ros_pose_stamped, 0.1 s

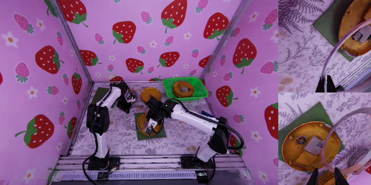R 226 1 155, 13 31 -94, 39 86 34, 25. L 319 160 119, -20 -27 -94, -56 -76 33, 4. Camera -118 77 874, 64 -1 -77, -1 -100 0
right_pose: {position: {x: 0.2256, y: 0.0009, z: 0.1552}, orientation: {x: 0.207, y: 0.963, z: 0.169, w: 0.033}}
right_gripper: {position: 0.0254}
left_pose: {position: {x: 0.3189, y: 0.1597, z: 0.1193}, orientation: {x: 0.936, y: -0.308, z: -0.053, w: 0.161}}
left_gripper: {position: 0.0043}

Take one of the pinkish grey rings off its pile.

right_pose: {position: {x: 0.2254, y: 0.0011, z: 0.1553}, orientation: {x: 0.207, y: 0.963, z: 0.170, w: 0.032}}
right_gripper: {position: 0.0260}
left_pose: {position: {x: 0.3179, y: 0.1584, z: 0.1208}, orientation: {x: 0.935, y: -0.310, z: -0.053, w: 0.165}}
left_gripper: {position: 0.0006}
